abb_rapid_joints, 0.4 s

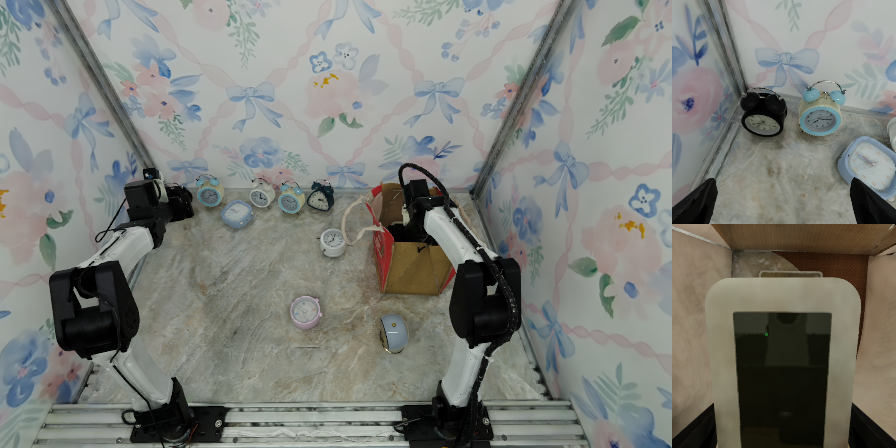R joints 7 108 91 -56 1 7, 420 -256 115, 27 1 -96, 0 -100 -1, 84. L joints 13 105 76 -1 0 0, 529 426 178, 84 19 -51, 22 -97 1, 91. Camera -115 -43 877, 63 -1 -78, -1 -100 1
T_ROB_R: MoveAbsJ [7.4,108.2,90.9,-56.4,1.2,7.0], vmax, fine, tool0;
T_ROB_R: g_MoveTo 84.3;
T_ROB_L: MoveAbsJ [13.1,105.2,76.1,-0.9,-0.1,-0.4], vmax, fine, tool0;
T_ROB_L: g_MoveTo 91.1;

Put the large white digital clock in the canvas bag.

T_ROB_R: MoveAbsJ [6.9,107.3,89.9,-54.2,1.4,7.1], vmax, fine, tool0;
T_ROB_R: g_MoveTo 84.6;
T_ROB_L: g_MoveTo 91.8;
